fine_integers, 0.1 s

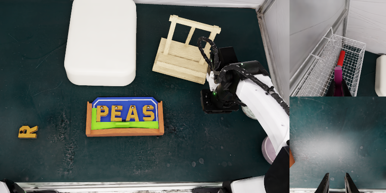R 264 -263 106, 0 0 -100, 1 -100 0, 26. L 329 487 480, 80 33 -50, 37 -93 -2, 11. Camera -5 5 860, 38 -7 -92, -3 -100 7
26377,-26322,10577,-31402,-200,-4,2603,32940,48675,48015,-25161,-4630,-14377,1107

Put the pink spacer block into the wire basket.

26386,-26317,10573,-31401,-216,-23,2552,34900,51845,46027,-25355,-4263,-14652,0
